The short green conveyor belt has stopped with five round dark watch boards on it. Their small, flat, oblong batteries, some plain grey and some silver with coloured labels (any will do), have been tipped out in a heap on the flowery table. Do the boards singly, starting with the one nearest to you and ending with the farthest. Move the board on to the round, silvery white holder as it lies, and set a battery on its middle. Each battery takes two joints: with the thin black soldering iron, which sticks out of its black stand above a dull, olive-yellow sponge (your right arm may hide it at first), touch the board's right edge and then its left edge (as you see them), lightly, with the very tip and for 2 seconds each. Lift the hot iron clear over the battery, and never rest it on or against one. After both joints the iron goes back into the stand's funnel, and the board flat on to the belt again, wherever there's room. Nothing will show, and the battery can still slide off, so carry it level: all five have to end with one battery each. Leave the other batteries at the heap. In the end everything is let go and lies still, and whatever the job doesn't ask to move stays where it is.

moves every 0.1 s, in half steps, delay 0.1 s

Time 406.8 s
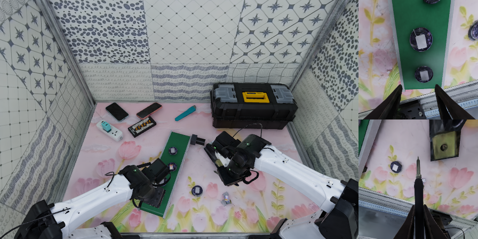C550 R547685327496600502593503535014 L474702317504599515594501465061

R457504457504506508490
R451506449502504507490
R458504453502502507490
R467500466502506507490
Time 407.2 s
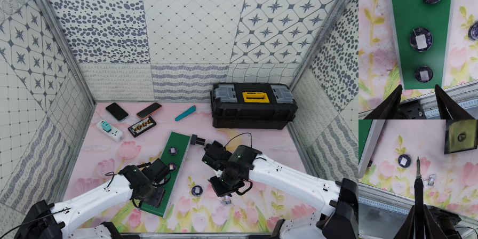C550 R540687319495600501593504536014 L474702317504599515594501465061

R471502472502506507490
R472500475502504507490
R478502478501502504490
R481500481
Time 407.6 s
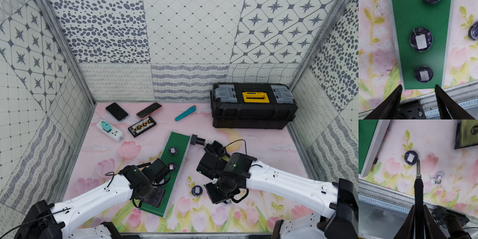C550 R536688314493600501594506534014 L474702317504599515594501465061

R486500485
R490506491
R495512496499500497490
R497512497
